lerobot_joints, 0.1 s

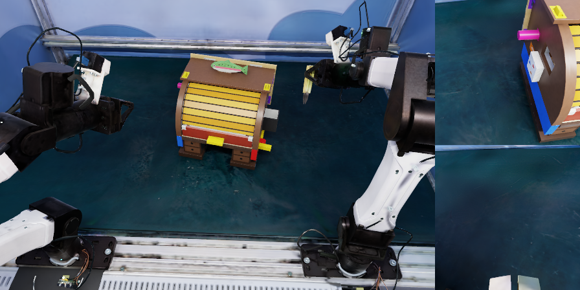R joints -8 95 63 -5 -39 -1, 451 -264 165, 69 53 -50, 38 -84 -38, 23. L joints -23 33 35 -27 0 -5, 237 204 223, 83 -35 -43, -35 -93 8, 54. Camera -296 -34 686, 67 3 -74, 4 -100 0
{"right_j1.pos": -8.1, "right_j2.pos": 95.0, "right_j3.pos": 62.6, "right_j4.pos": -5.4, "right_j5.pos": -38.8, "right_j6.pos": -1.1, "right_grip.pos": 23, "left_j1.pos": -23.1, "left_j2.pos": 32.5, "left_j3.pos": 35.4, "left_j4.pos": -27.2, "left_j5.pos": -0.3, "left_j6.pos": -5.3, "left_grip.pos": 56}

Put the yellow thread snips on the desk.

{"right_j1.pos": -9.1, "right_j2.pos": 85.7, "right_j3.pos": 50.8, "right_j4.pos": 16.4, "right_j5.pos": -47.7, "right_j6.pos": 1.1, "right_grip.pos": 0, "left_j1.pos": -23.1, "left_j2.pos": 32.5, "left_j3.pos": 35.4, "left_j4.pos": -27.2, "left_j5.pos": -0.3, "left_j6.pos": -5.3, "left_grip.pos": 56}
